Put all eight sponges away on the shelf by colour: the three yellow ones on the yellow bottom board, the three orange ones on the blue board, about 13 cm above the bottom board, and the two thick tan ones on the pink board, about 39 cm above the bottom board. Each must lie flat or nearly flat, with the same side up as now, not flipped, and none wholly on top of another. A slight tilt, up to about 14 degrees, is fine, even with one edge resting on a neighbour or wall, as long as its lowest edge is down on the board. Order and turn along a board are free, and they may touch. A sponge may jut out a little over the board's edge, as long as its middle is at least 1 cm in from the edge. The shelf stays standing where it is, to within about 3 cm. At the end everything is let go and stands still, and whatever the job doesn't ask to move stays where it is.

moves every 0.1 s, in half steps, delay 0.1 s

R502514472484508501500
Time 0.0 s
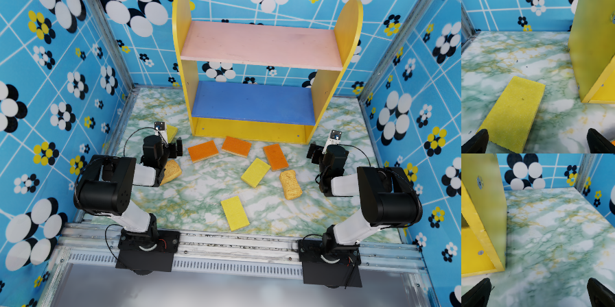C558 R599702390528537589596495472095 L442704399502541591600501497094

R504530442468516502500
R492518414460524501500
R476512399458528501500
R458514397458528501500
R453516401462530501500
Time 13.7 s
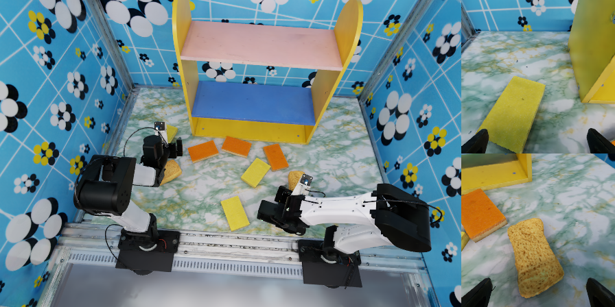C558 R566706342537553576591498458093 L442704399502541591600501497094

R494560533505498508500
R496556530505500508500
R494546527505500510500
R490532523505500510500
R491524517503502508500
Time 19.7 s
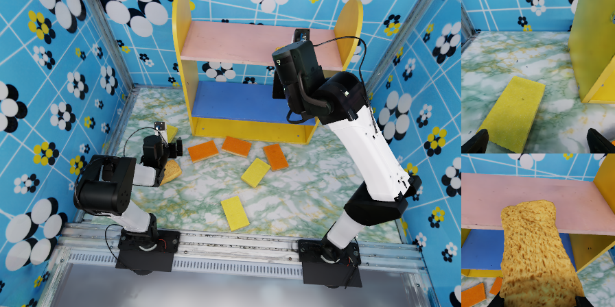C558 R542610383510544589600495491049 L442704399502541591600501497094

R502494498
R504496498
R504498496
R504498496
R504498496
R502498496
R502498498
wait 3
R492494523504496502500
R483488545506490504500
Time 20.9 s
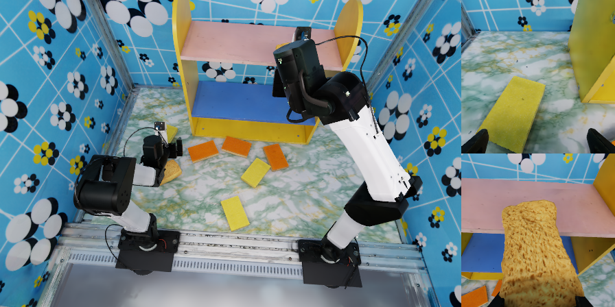C558 R542609383509543590600497491048 L442704399502541591600501497094

R488490579508490503500
R488496603508490501500
R487510619508492501500
R487518623506494500500
R490522607506496502500
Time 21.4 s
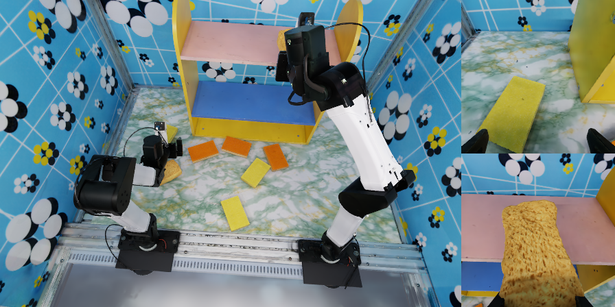C558 R545608398508539592600499492048 L442704399502541591600501497094

R493518593506498502500
R495522565
R496524548504500502500
R494532531500500500500
R495536518496500498500
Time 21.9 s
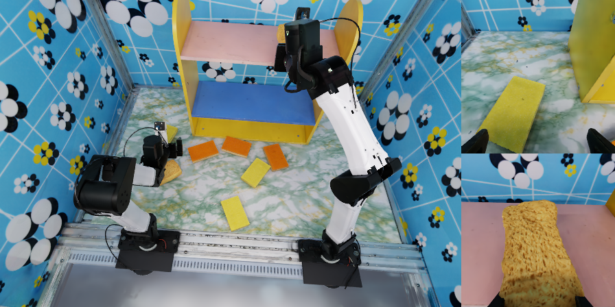C558 R546613411509538592600499490048 L442704399502541591600501497094

R497524510
R498508506
R500496504502498502534
R500494502502498502534
R500494502502498502519
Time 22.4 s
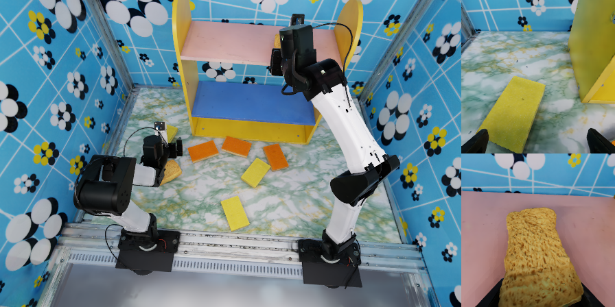C558 R546618413510540591599497490072 L442704399502541591600501497094

R500494500
hold
hold
hold
R498506502
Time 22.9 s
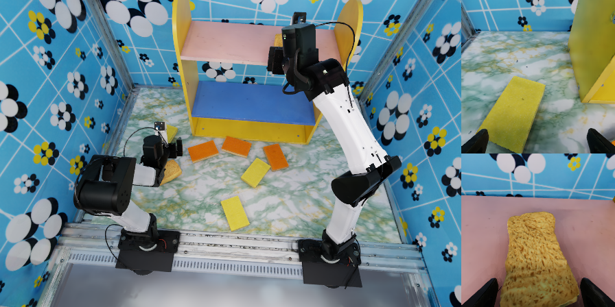C558 R546616413509539592600498491081 L442704399502541591600501497094

R498506502
R500506502
R500506502
R500504502
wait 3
R498498472498498500500
R496496442494496500500
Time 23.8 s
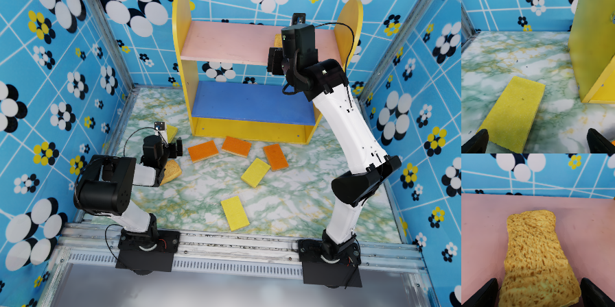C558 R546617413509540591600498491081 L442704399502541591600501497094

R478496423494484504500
R460490415497472510500
R440530420491456509500
R427568431486446507500
R424614444478440502500
